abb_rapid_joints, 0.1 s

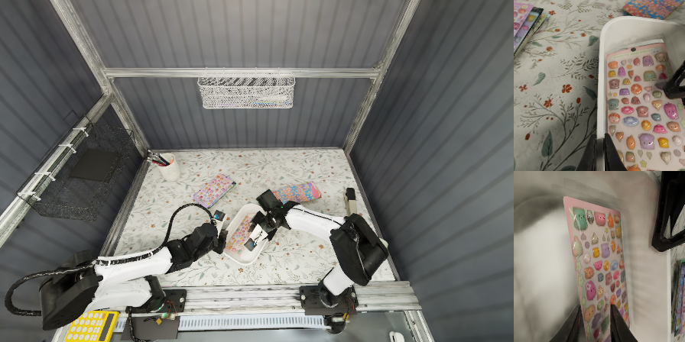R joints 39 90 51 -27 -24 -102, 220 -37 65, 3 56 -83, 56 68 47, 28. L joints -54 69 24 4 -15 -19, 222 74 68, 63 -43 -65, -50 -86 9, 6. Camera -126 -47 876, 64 -1 -77, -2 -100 0
T_ROB_R: MoveAbsJ [38.7,89.8,51.0,-27.1,-24.3,-101.7], vmax, fine, tool0;
T_ROB_R: g_MoveTo 27.8;
T_ROB_L: MoveAbsJ [-54.0,69.4,23.8,3.8,-15.0,-19.2], vmax, fine, tool0;
T_ROB_L: g_MoveTo 6.3;

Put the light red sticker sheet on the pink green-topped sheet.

T_ROB_R: MoveAbsJ [38.5,85.2,44.0,-10.7,-24.8,-104.1], vmax, fine, tool0;
T_ROB_R: g_MoveTo 23.7;
T_ROB_L: MoveAbsJ [-54.4,69.5,23.7,4.0,-13.2,-19.0], vmax, fine, tool0;
T_ROB_L: g_MoveTo 0.0;
